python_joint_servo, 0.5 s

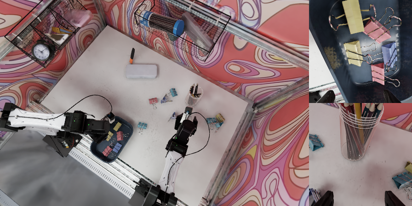R joints 7 88 48 5 0 -13, 431 -255 125, 81 9 -57, 23 -96 18, 60. L joints -61 78 62 -67 3 -47, 114 84 120, 1 -14 -99, -22 -97 13, 56. Camera 156 -215 1037, 26 16 -95, 53 -85 0
right.servo_j([0.118, 1.533, 0.831, 0.087, 0.006, -0.221])
right.gripper.move(0.060)
left.servo_j([-1.059, 1.357, 1.081, -1.167, 0.050, -0.825])
left.gripper.move(0.056)

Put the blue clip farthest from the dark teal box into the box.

right.servo_j([0.252, 1.774, 1.246, -0.443, -0.053, -0.442])
right.gripper.move(0.058)
left.servo_j([-0.741, 1.250, 0.989, -1.165, -0.003, -0.464])
left.gripper.move(0.057)
